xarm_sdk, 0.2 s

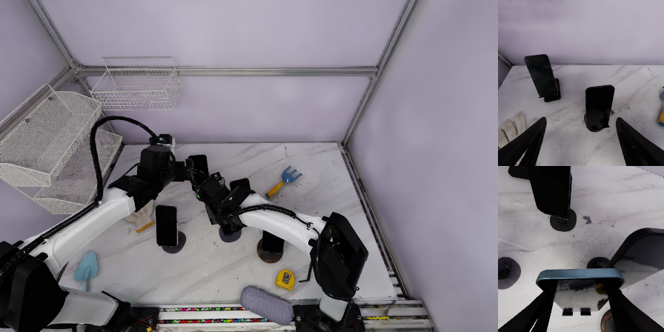R 308 9 129, 52 13 -84, 36 -93 7, 71. L 430 176 217, 83 -4 -55, -4 -100 2, 92. Camera -57 -62 795, 64 -1 -77, -1 -100 1
right.set_servo_cartesian([308.0, 9.2, 128.8, 175.0, -32.0, 23.6])
right.set_gripper_position(655)
left.set_servo_cartesian([430.5, 176.0, 217.0, 178.0, -56.5, -0.7])
left.set_gripper_position(844)

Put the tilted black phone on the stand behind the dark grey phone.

right.set_servo_cartesian([304.2, 9.2, 130.7, 175.6, -32.8, 23.7])
right.set_gripper_position(525)
left.set_servo_cartesian([430.5, 176.0, 217.1, 178.0, -56.5, -0.7])
left.set_gripper_position(850)
